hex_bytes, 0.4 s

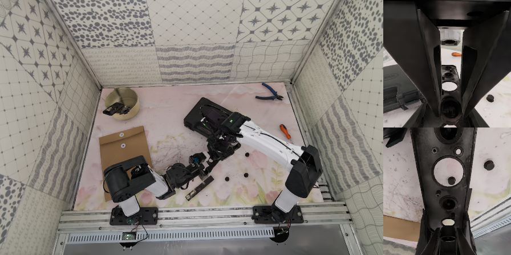R 76 820 345, -22 97 -7, 56 6 -82, 20. L 68 847 346, 82 7 57, 57 5 -82, 49. Camera 977, -2 86 51, 100 2 0

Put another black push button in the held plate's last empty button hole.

7E67EE89078F7D6813D4C800800800800800800BC7
